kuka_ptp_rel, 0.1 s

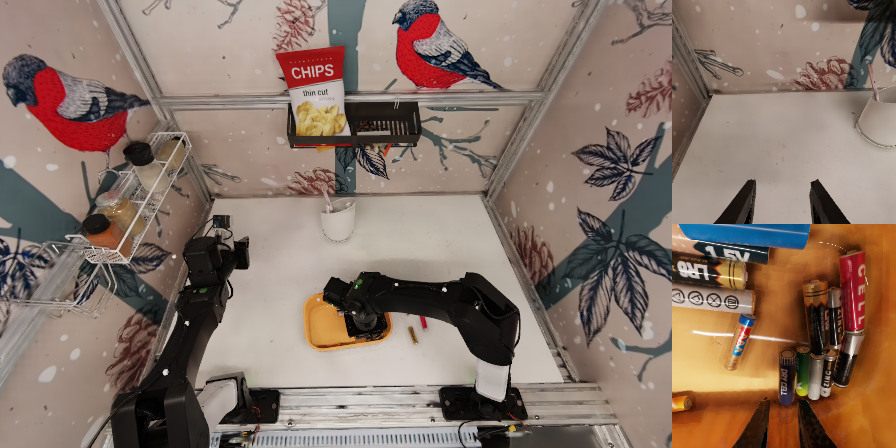R joints 61 110 75 -60 4 50, 172 -25 40, 1 -11 -99, 17 -98 11, 19. L joints 9 63 37 3 12 4, 366 323 213, 92 -6 -39, -6 -100 1, 37. Camera -109 55 858, 63 0 -77, -1 -100 -1

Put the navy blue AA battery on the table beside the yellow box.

R: PTP_REL {A1 0.01, A2 -0.04, A3 -0.07, A4 0.05, A5 -0.02, A6 -0.01}
R: GRIP(18.4)
L: GRIP(37.0)
